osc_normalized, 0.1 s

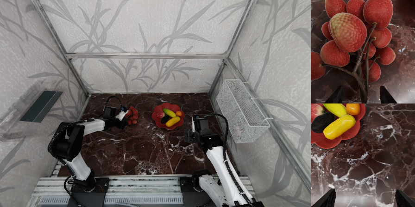R 237 -287 170, 56 -1 -83, -2 -100 0, 84. L 401 169 54, 52 -36 -78, -56 -83 1, 51. Camera -128 -59 888, 65 -1 -76, 0 -100 1

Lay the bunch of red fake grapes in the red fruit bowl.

[0.000, 0.000, 0.000, 0.000, 0.000, 0.000, -0.79, 0.000, 0.000, 0.000, 0.000, 0.000, 0.000, -0.08]
